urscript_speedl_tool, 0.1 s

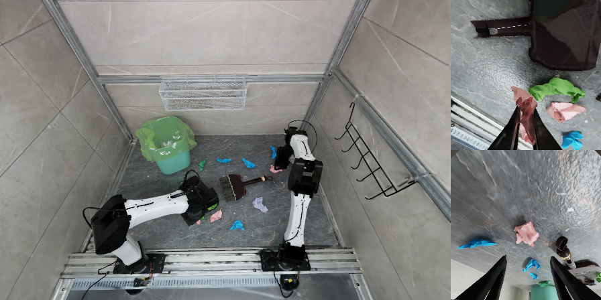R 296 834 594, -19 98 6, -32 0 -95, 66. L -141 830 295, -14 98 15, 75 1 66, 18. Camera 902, 0 77 64, 100 0 0

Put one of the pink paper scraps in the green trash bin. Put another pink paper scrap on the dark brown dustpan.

speedl(in_tool([-0.006, -0.003, 0.011, 0.03, -0.01, 0.11]), a=5) # right
rq_move(79) # right
speedl(in_tool([0.000, 0.000, 0.000, 0.00, 0.00, 0.00]), a=5) # left
rq_move(211) # left
